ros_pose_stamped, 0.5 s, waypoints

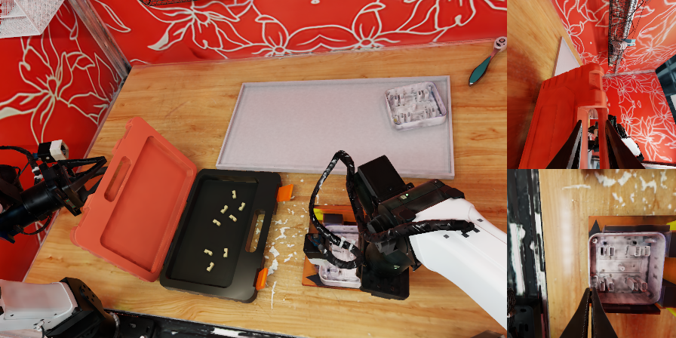R 139 -161 58, -1 33 -95, 100 -1 -2, 5. L 250 309 195, 70 -70 -13, -1 -19 98, 32. Camera -92 -191 705, 53 32 -79, 19 -95 -26
right_pose: {position: {x: 0.1393, y: -0.1611, z: 0.0582}, orientation: {x: -0.701, y: -0.694, z: -0.111, w: 0.122}}
right_gripper: {position: 0.0050}
left_pose: {position: {x: 0.2503, y: 0.3095, z: 0.1947}, orientation: {x: 0.714, y: 0.234, z: 0.294, w: 0.590}}
left_gripper: {position: 0.0318}

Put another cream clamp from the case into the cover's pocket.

right_pose: {position: {x: 0.1422, y: -0.1588, z: 0.0618}, orientation: {x: -0.700, y: -0.693, z: -0.116, w: 0.126}}
right_gripper: {position: 0.0000}
left_pose: {position: {x: 0.2503, y: 0.3095, z: 0.1946}, orientation: {x: 0.714, y: 0.235, z: 0.294, w: 0.590}}
left_gripper: {position: 0.0323}
